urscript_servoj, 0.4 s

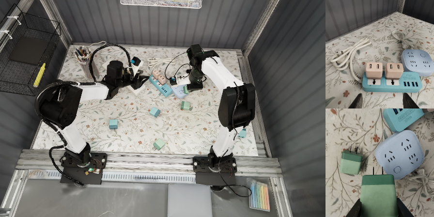R joints 17 104 87 -64 -2 -81, 354 -186 129, 14 10 -99, 98 15 15, 39. L joints -23 100 50 26 24 8, 413 51 138, 60 -70 -38, -75 -66 4, 49. Camera -190 -47 900, 47 0 -88, 3 -100 2
servoj([0.2930, 1.8068, 1.5216, -1.1123, -0.0381, -1.4181]) # right
rq_move(149) # right
servoj([-0.4055, 1.7527, 0.8809, 0.4587, 0.4180, 0.1310]) # left
rq_move(122) # left

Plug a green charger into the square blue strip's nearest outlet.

servoj([0.4434, 1.9614, 1.7048, -1.2177, 0.2924, -1.5627]) # right
rq_move(180) # right
rq_move(126) # left
